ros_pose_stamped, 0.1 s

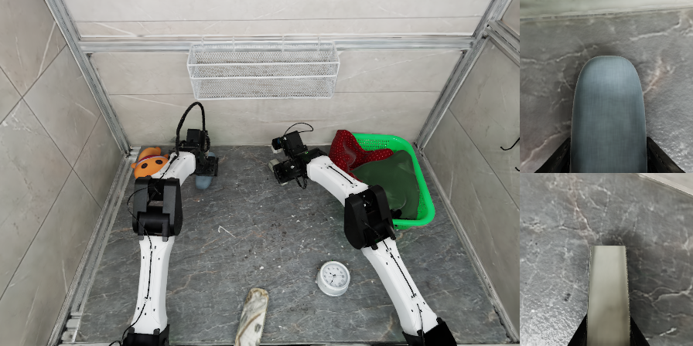R 586 -18 28, 50 26 -83, 45 -89 -1, 29. L 618 260 20, 53 -4 -85, -8 -100 0, 62. Camera -118 61 860, 65 0 -76, -1 -100 -1
right_pose: {position: {x: 0.5859, y: -0.0181, z: 0.0278}, orientation: {x: -0.931, y: -0.218, z: -0.283, w: 0.071}}
right_gripper: {position: 0.0293}
left_pose: {position: {x: 0.6184, y: 0.2597, z: 0.0201}, orientation: {x: 0.961, y: -0.041, z: 0.274, w: 0.010}}
left_gripper: {position: 0.0615}

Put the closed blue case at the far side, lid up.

right_pose: {position: {x: 0.5896, y: -0.0169, z: 0.0296}, orientation: {x: -0.930, y: -0.215, z: -0.291, w: 0.070}}
right_gripper: {position: 0.0000}
left_pose: {position: {x: 0.6181, y: 0.2600, z: 0.0210}, orientation: {x: 0.961, y: -0.042, z: 0.273, w: 0.010}}
left_gripper: {position: 0.0208}
